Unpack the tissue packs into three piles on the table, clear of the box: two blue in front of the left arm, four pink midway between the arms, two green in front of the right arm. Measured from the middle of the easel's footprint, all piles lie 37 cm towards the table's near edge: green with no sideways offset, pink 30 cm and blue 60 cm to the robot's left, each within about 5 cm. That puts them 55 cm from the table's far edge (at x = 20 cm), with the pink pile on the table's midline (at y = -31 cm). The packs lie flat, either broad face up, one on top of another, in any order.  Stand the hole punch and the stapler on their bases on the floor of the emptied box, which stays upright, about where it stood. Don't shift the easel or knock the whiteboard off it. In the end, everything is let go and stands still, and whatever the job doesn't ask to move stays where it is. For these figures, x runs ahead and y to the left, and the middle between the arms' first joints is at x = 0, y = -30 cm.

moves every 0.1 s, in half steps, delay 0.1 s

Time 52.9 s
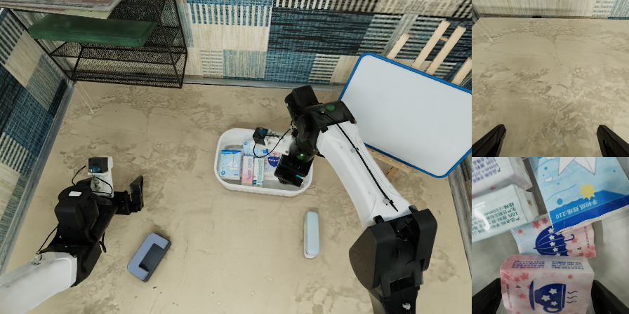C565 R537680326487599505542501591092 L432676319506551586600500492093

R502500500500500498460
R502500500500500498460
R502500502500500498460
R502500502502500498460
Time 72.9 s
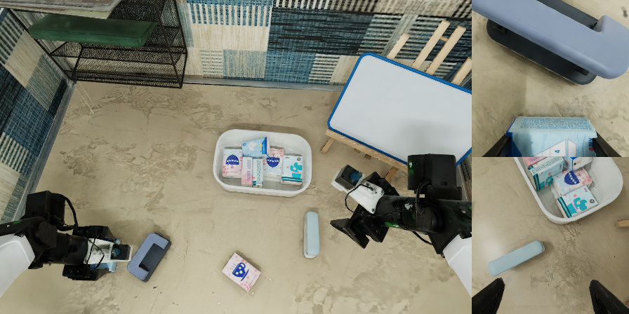C565 R560659294454582532557500582091 L430688272534594504494506400063

L508496497501500494490
L508496497
L506496497
L504496498
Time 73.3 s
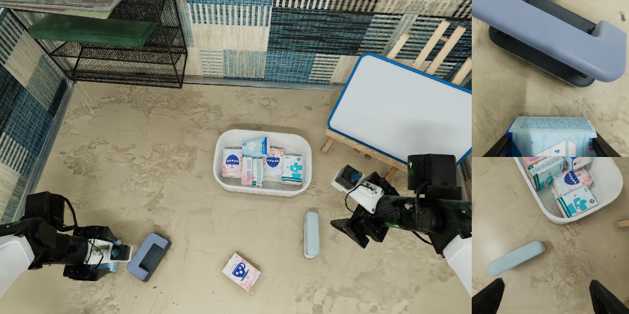C565 R560659294454582532557500582091 L431688272536593504494507400063

hold
hold
hold
hold
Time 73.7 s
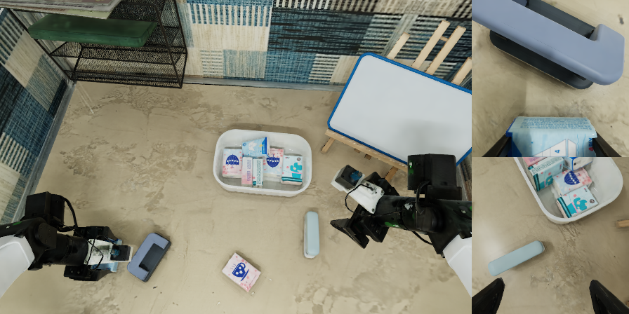C565 R560659294454582532557500582091 L431687272537593504494507400063

hold
hold
hold
L500500498500500500530
L500500498500500500530
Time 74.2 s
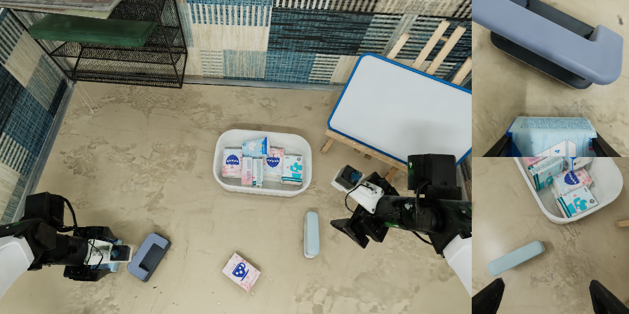C565 R560659294454582532557500582091 L431687272537593504494507400066

L498500500500500500525
hold
hold
hold
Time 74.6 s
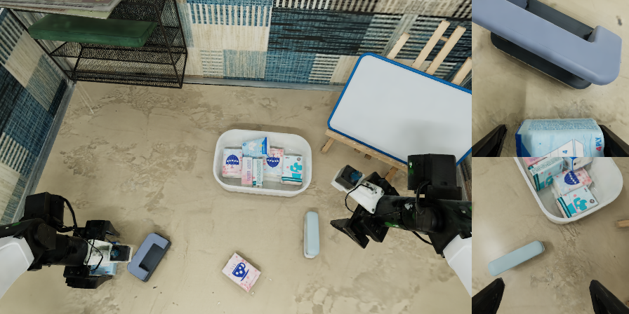C565 R560659294454582532557500582091 L431687272537593505494507400091

L500490500
L500478500
L500456500
L499436506
L512426521
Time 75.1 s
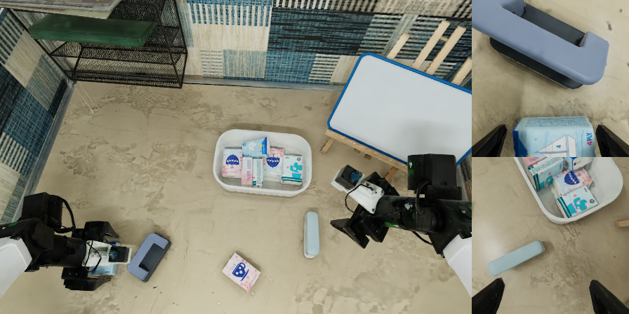C565 R560659294454582532557500582091 L431683272537593504494507400091

L527428527
L544440534498498502500
L556448538
L557456544496492502500
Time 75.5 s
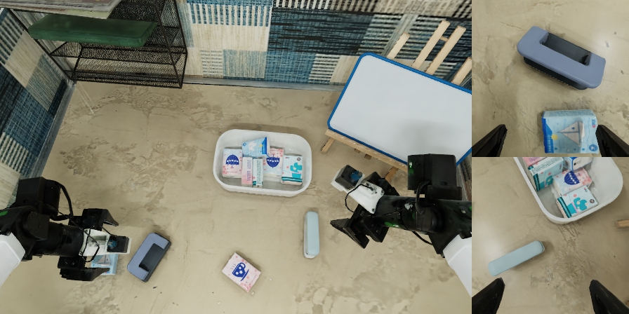C565 R560659294454582532557500582091 L437673277537593505491509401091

L556462550496490504500
L554470553496490504500
L554476555497490506500
L552478559499488506500
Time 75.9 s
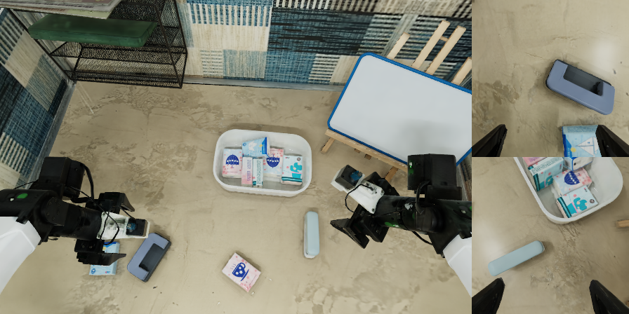C565 R560659294454582532557500582091 L447666284537593505491509401091

L555480563499488508500
L555482565501488508500
L557484564501490508500
L557486564503490508500
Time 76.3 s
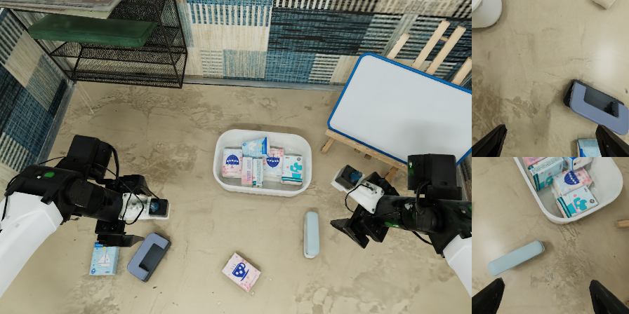C565 R560659294454582532557500582091 L457663292536593505492509401091

L557488566503490508500
L557490568503490508500
L559492568503490508500
L561496568503492508496
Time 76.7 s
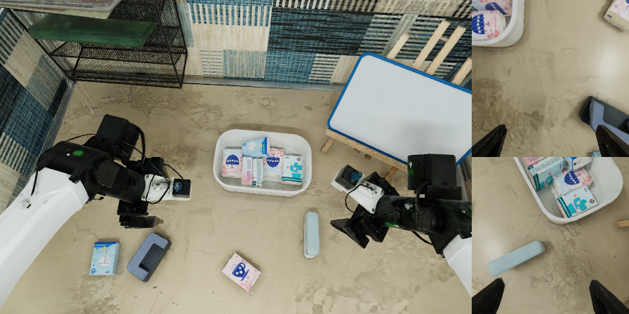C565 R560659294454582532557500582091 L467660301535594506494509401091

L561498566503492508500
L561502566503492508500
L561504566503492508500
L561506566505492506500
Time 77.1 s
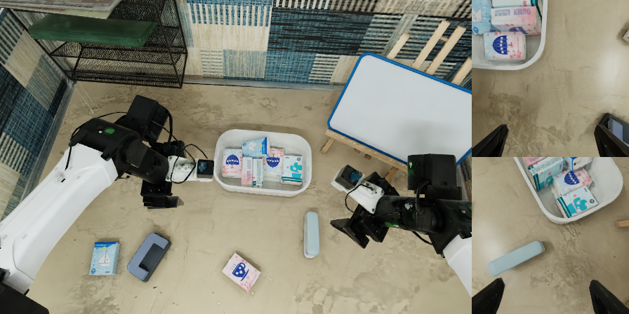C565 R560659294454582532557500582091 L476659309534594506494509401088

L563510564505492506500
L561514560503492508500
L558516558503492508500
L556524556503494508500
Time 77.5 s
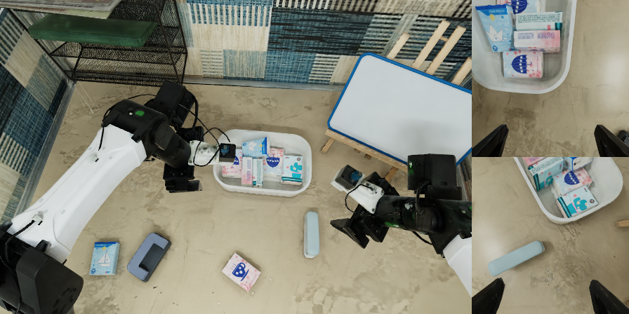C565 R560659294454582532557500582091 L487660318533594507495509401088

L552532551503494508500
L534530537503494506500
L532530533503494506500
L530526533505494506500
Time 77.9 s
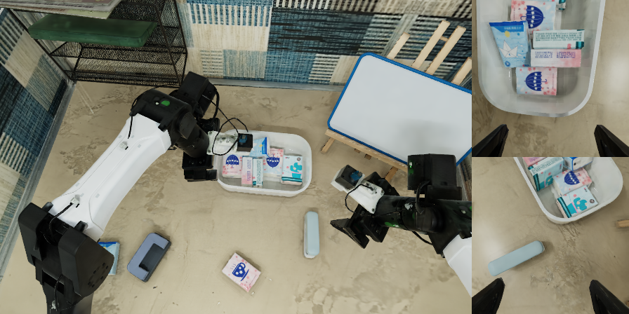C565 R560659294454582532557500582091 L493663323531595507496509400088

L534524539507496505500
L527524529505496506500
L522526522503496506500
L518524522503496506500
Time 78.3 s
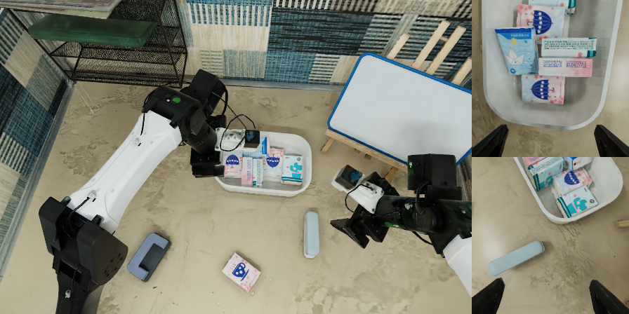C565 R560659294454582532557500582091 L497665327531595507496509400088

L520522522504496504500
L520524522504496504500
L520526520505496506500
L523526524507498505500
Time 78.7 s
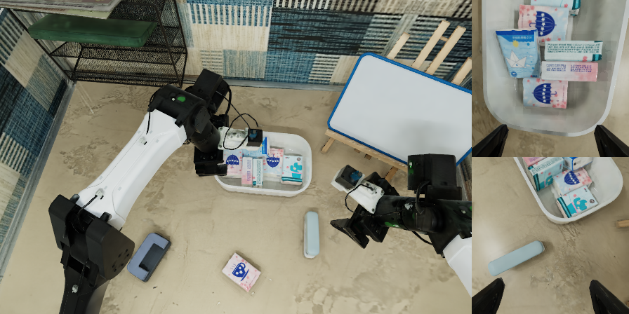C565 R560659294454582532557500582091 L498666328530595507497509400088

L520524522506498503500
L514520517504498504500
L512516515504496504500
L512514517504496504500
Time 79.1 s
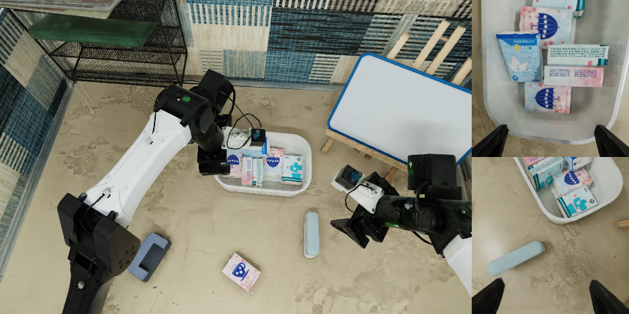C565 R560659294454582532557500582091 L499667329530595507497509400088

L510516515504496504500
L510518515504498504500
L507516509
L507510511
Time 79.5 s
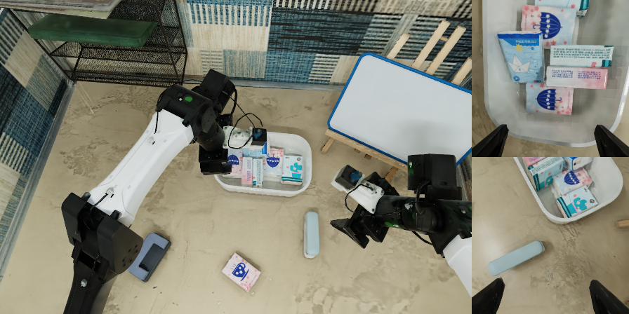C565 R560659294454582532557500582091 L500669329528596508497509400088

L505500512
L505494510
L503494506
hold
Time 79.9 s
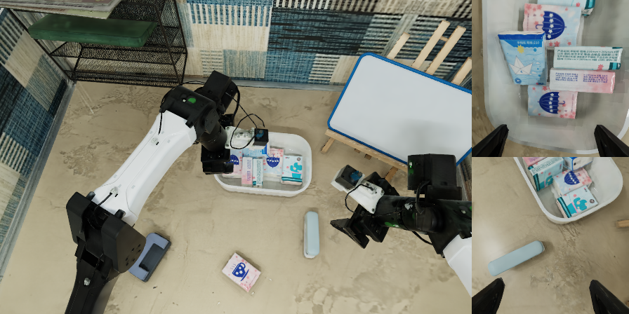C565 R560659294454582532557500582091 L501669331528595510498511401088

hold
hold
L502512500
L504526500
L506540499496500502500
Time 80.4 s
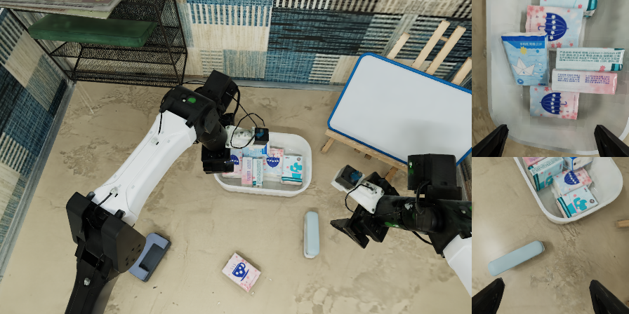C565 R560659294454582532557500582091 L501670331528595510498511401088

L506544495494500503500
L508542499494500503500
L508546497492500505500
L506550497492500505500
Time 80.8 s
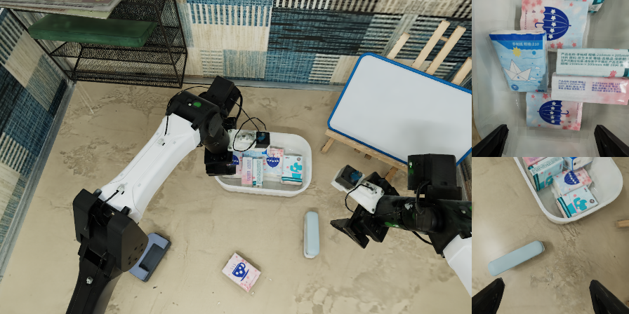C565 R560659294454582532557500582091 L502676332527596508498509400088

L506546495492500505500
L504528496494500505500
L502520498
L500520498
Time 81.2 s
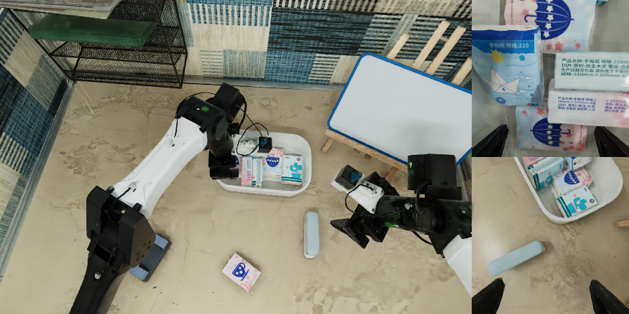C565 R560659294454582532557500582091 L504682332526596506497507400088

L495524494
L497530494
L495530492
L495532492
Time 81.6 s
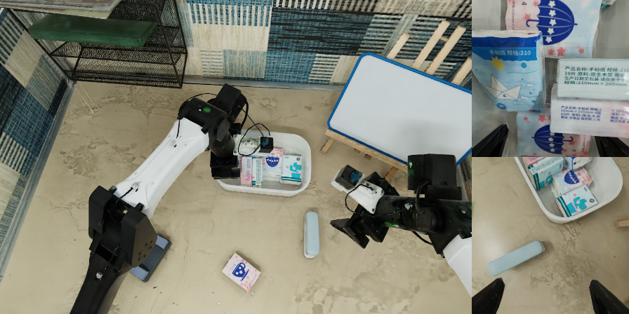C565 R560659294454582532557500582091 L504682332526596507497508400088

L493532495494500503500
L491530493494500503500
L491530491494500505500
L489528489492500505500
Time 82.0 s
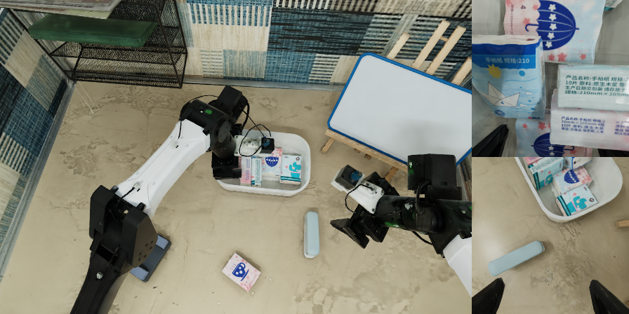C565 R560659294454582532557500582091 L505684333527596508497509400088

L487524487492500505500
L487524487492500505500
L487524487492500505500
L487520487492500505500
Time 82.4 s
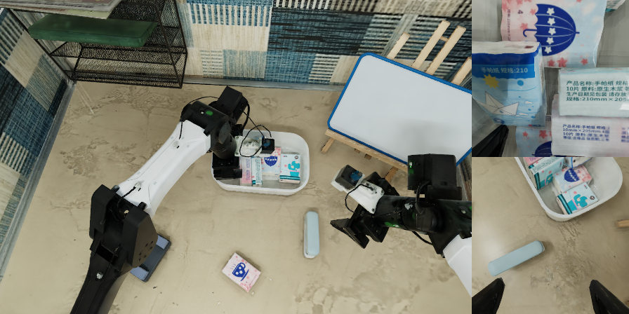C565 R560659294454582532557500582091 L505685333527596508497509400087

L489514489492500505500
L491510491494500505500
L493508491
L495508492
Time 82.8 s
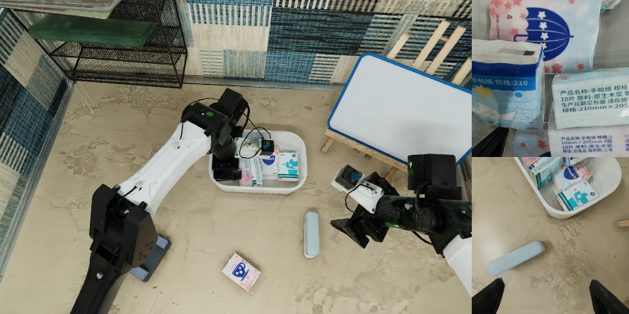C565 R560659294454582532557500582091 L505686332526596506497507400087

L495506494
L498506498
hold
hold
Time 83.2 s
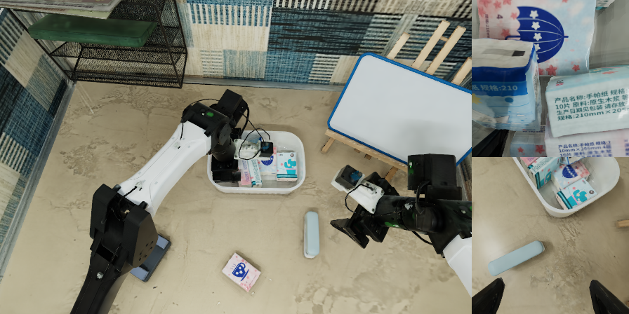C565 R560659294454582532557500582091 L504686331525597505497506400087

hold
hold
hold
hold
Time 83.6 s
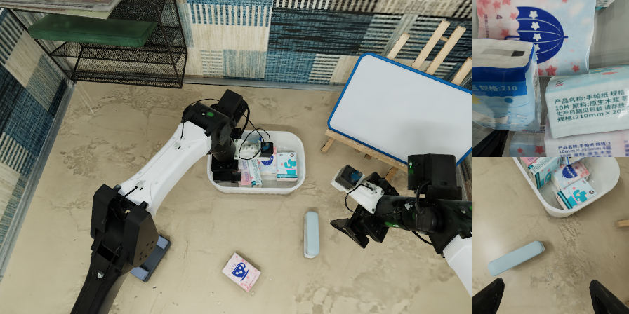C565 R560659294454582532557500582091 L504687331525597504497505400087

hold
L502494504
L500494504
L496460502506500495500
L490426501509500493500
L484394502511500491500
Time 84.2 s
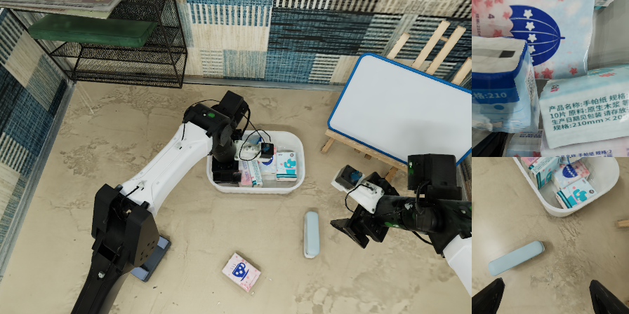C565 R560659294454582532557500582091 L504687330525597504497505400087

L480360500515498488500
L487358507514486484500
L499364512514474480500
L512388515510462479500
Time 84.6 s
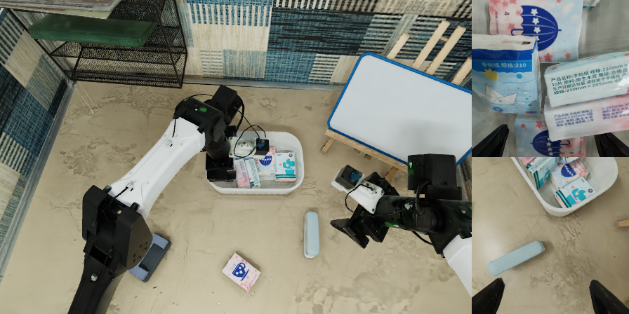C565 R560659294454582532557500582091 L501679330525597506501505400087

L516410514504454477500
L518420516499448476500
L520418518499446474500
L524416520499446472500
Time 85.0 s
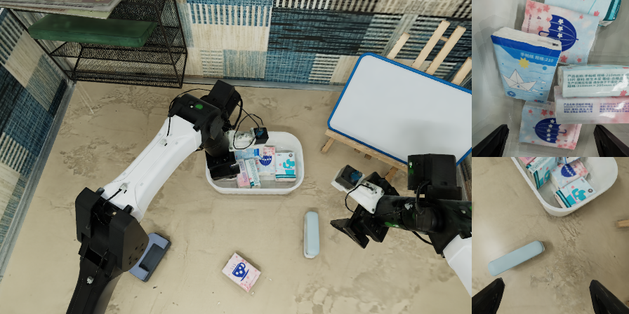C565 R561659294454582532557500582091 L501677330526596506524500403087

L527414523501444470500
L529412527503444468500
L529414529503444468500
L529414529502444466495
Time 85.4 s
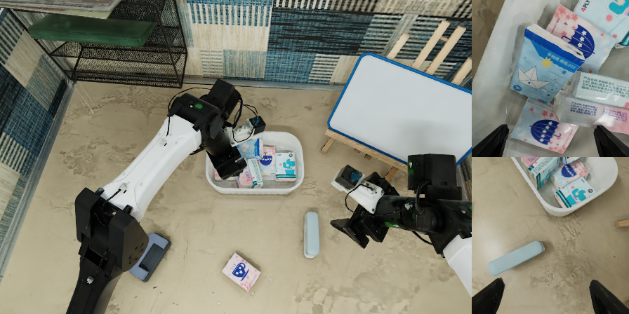C565 R561659294454582532557500582091 L502676331528596507548493413087

L529414529502446466495
L529414529500446466500
L529412529500446466500
L527412527499446468500
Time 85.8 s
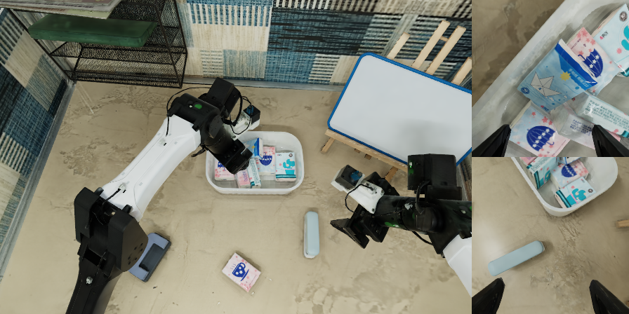C565 R561659294454582532557500582091 L504676333532594510568484429083

L527414529499446468500
L527414529498446466500
L527416531498446466500
L527418531498446466500
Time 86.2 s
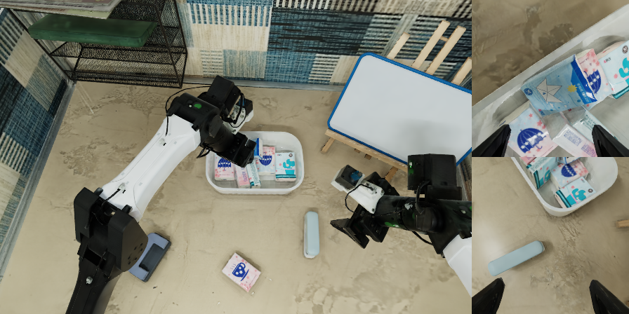C565 R561659294454582532557500582091 L506674335536593512583474450083

L525420530496448466500
L525422528496448466500
L523424528494448466500
L523426526494448466500
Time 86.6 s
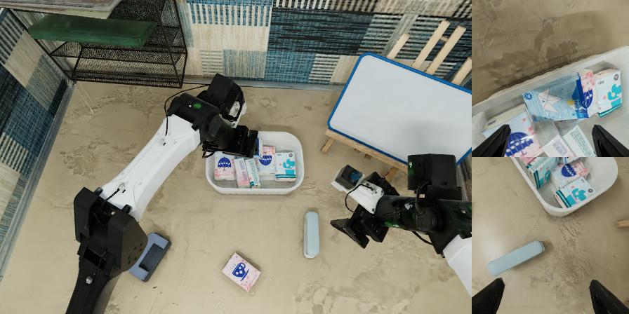C565 R561659294454582532557500582091 L508674337540591514590465475083

L523422528494448466500
L519424524501462472500
L516420522508476477500
L514422519512488481500
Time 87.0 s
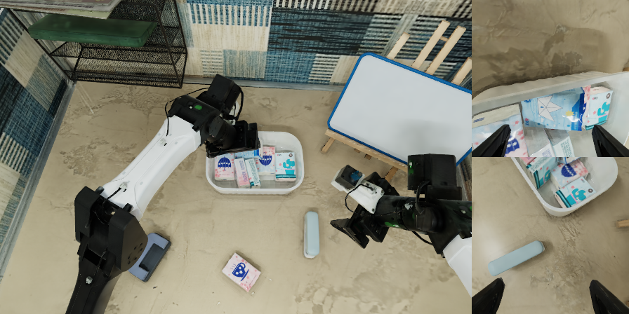C565 R561659294454582532557500582091 L509674338542589516591458496083

L512420517514494482500
L512420515514498484500
L512422515516498484500
L509424513517498486500
